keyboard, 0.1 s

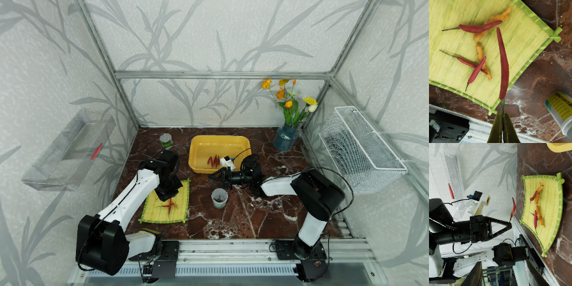R -8 703 379, -99 13 -1, 13 99 -2, 43. L -177 739 326, 9 99 7, 81 -11 58, 2. Camera 868, 0 76 64, 100 0 0

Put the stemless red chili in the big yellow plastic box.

L> d6 r5 w4 i2 e3 x2
